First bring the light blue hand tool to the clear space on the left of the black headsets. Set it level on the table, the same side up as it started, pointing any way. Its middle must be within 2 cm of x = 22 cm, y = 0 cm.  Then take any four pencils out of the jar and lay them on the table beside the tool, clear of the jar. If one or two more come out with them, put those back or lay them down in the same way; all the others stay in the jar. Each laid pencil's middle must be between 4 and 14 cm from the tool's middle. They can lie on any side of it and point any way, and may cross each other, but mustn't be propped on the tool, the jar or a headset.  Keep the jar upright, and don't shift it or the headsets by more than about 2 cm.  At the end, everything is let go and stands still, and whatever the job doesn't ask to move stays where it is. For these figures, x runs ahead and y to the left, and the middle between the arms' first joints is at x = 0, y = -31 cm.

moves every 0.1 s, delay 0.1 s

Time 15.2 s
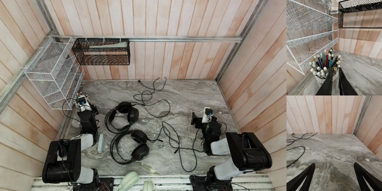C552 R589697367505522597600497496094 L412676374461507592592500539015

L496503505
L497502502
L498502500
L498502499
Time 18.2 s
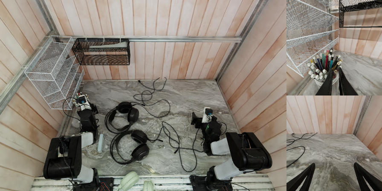C552 R589697367505522597600497496094 L411677375460508591592501540012

hold
hold
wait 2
L502489497
L503479494
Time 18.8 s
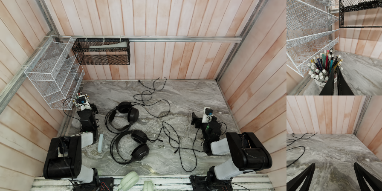C552 R589697367505522597600497496094 L410677375460508591592501540007

L506460489
L508445485
L509433484
L511430483
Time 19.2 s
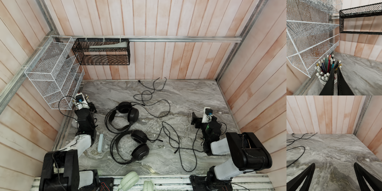C552 R589697367505522597600497496094 L411665371460505591592500540007

L511435482496500500500
L511441480493500499500
L510451481492500499500
L509456482492500499500
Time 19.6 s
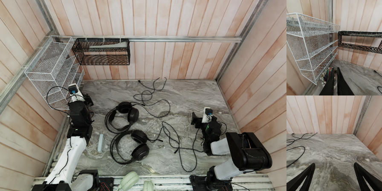C552 R589697367505522597600497496094 L414640365460501592592499540007

L506476487493500499500
L503492492493500500500
L502503495494500500500
L502501496496500500500
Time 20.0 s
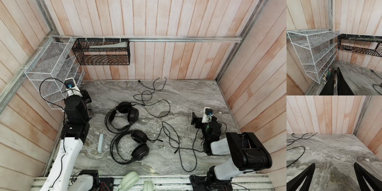C552 R589697367505522597600497496094 L416632362460505592592501540007

L502495497
L503492497
L502490497
L501489497
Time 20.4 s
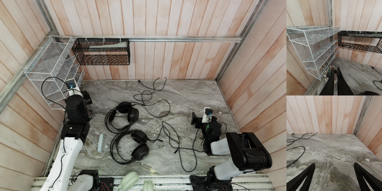C552 R589697367505522597600497496094 L416633362460509591592502540007

L500492498
L500496498
hold
hold
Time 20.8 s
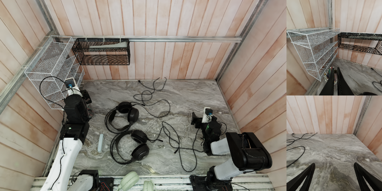C552 R589697367505522597600497496094 L416631362460507591592502540007

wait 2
L499500494495502498500
L498499488490503497500
L496498480484506496500
L495500475479507495500
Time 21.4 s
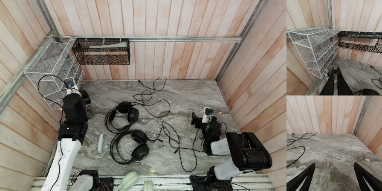C552 R589697367505522597600497496094 L416629359461512591592503539007

L496519472474509493500
L500538473470511492500
L502558475469511492500
L505565477470512493500
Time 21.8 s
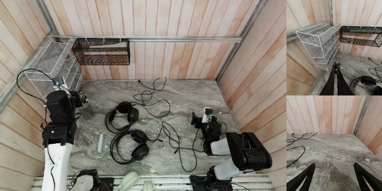C552 R589697367505522597600497496094 L412628351465529589594505535007

L506557480476511493500
L505554479478510494500
L504556479478510494500
L504555481479509494500
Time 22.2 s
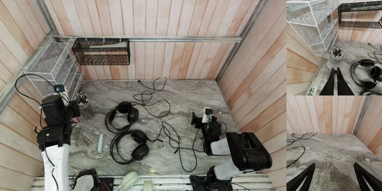C552 R589697367505522597600497496094 L411640344473549583596507527007

L503557480479509493500
L504557479479510493500
L503553480480509493500
L504554479479510493500
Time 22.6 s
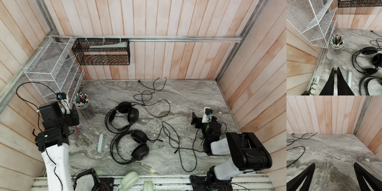C552 R589697367505522597600497496094 L409653338479564574598508520007

L504555479479510492500
L504554479479509492500
L504555478479509492500
L505555477479509492500
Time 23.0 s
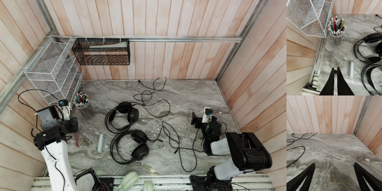C552 R589697367505522597600497496094 L408664332486577563599507513007

L504552477480508492500
L505554478481508491500
L505555479481508491500
L506551482484507491500
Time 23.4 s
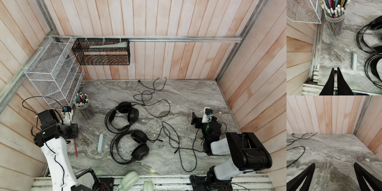C552 R589697367505522597600497496094 L406676327492586550600506507007

L507551491488505493500
L507550500492504494500
L505548506494502495500
L503548511496501496500
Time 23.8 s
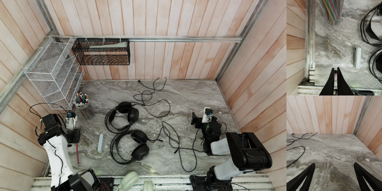C552 R589697367505522597600497496094 L407690325498592540600502502007

L502549513497500497500
L502549511497499497500
L501546510498498498500
L501540508498497498500
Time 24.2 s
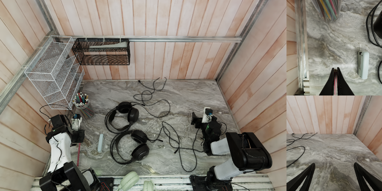C552 R589697367505522597600497496094 L407700330500592539600501498007

L501534507498497498500
L501530505498497498500
L502526503499497498500
L503524500498497498500
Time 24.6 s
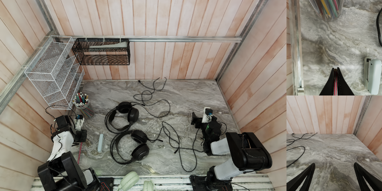C552 R589697367505522597600497496094 L406709334499592539600502499007

L504522499498498497500
L504522498497498497500
L505523496497498496500
L506523495496498496500
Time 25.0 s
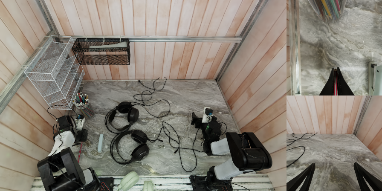C552 R589697367505522597600497496094 L406712336498591541600503499007

L506521494496498496500
L506518493496498496500
L506516491496498496500
L507516490496498496500
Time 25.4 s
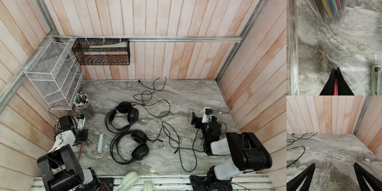C552 R589697367505522597600497496094 L406714338497591541600503499006

L507516489495498496500
L508516488495498496500
L507513490495499496500
L505508493497499497500
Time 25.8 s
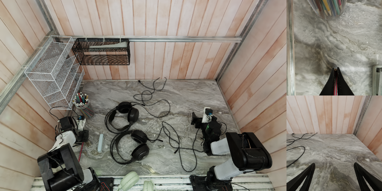C552 R589697367505522597600497496094 L406717336498592539600502500006

L502504497
L502502497
L501501498
hold
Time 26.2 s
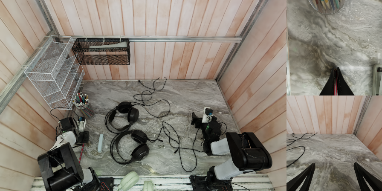C552 R589697367505522597600497496094 L407718335499593538600500501006

hold
L502500499500501499509
L502500499500501499509
L502500499500501499506
hold
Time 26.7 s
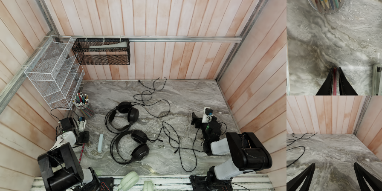C552 R589697367505522597600497496094 L407718335500593538600500501014

hold
hold
L500485502506500501500
L500469504512499501500
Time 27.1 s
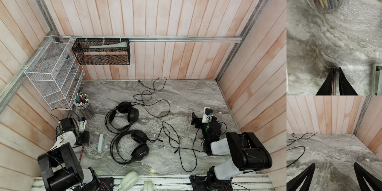C552 R589697367505522597600497496094 L408718335501593538600499501014

L500459511519497503500
L500456518524494504500
L501463522525492504500
L500465527526490504500
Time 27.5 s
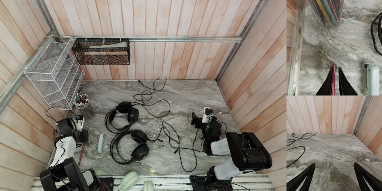C552 R589697367505522597600497496094 L408708336497585553600501503014

L498462532529490505500
L495457535531488506500
L492453535532487508500
L490450536533486508500
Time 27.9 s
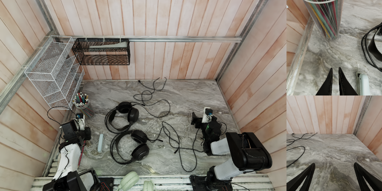C552 R589697367505522597600497496094 L412702342492572569599502510014

L489447536534485508500
L488445535535485508500
L488441534537485508500
L488439533538484508500
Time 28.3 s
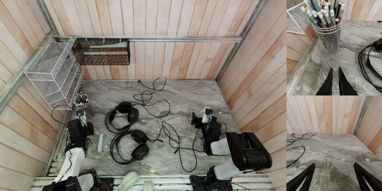C552 R589697367505522597600497496094 L413695350482554583598504519014

L488441530536485507500
L489441527535486507500
L487447518529488505500
L488454511523490504500
